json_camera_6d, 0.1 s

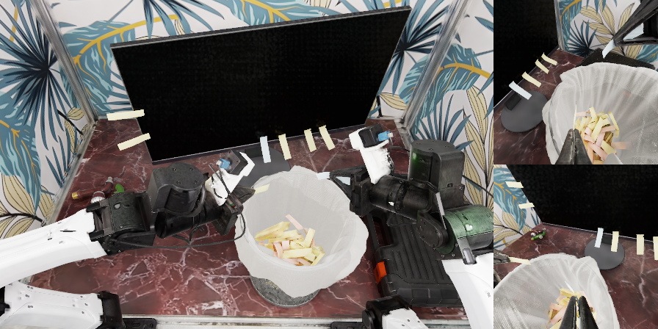R 172 23 660, -64 -24 73, 76 -36 54, 4. L 4 55 666, 75 -18 63, 57 65 -50, 1. Camera 867, 0 -65 -76
{"right": {"position": [0.172, 0.023, 0.660], "rotation": [-0.140, -0.901, -0.411, 0.759, -0.365, 0.540], "gripper": 0.004}, "left": {"position": [0.004, 0.055, 0.666], "rotation": [0.317, -0.739, -0.594, 0.574, 0.648, -0.500], "gripper": 0.001}}

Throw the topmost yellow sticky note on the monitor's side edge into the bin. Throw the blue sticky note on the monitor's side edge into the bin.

{"right": {"position": [0.164, 0.049, 0.656], "rotation": [-0.127, -0.918, -0.376, 0.750, -0.337, 0.569], "gripper": 0.000}, "left": {"position": [0.029, 0.059, 0.665], "rotation": [0.275, -0.770, -0.576, 0.648, 0.590, -0.481], "gripper": 0.000}}
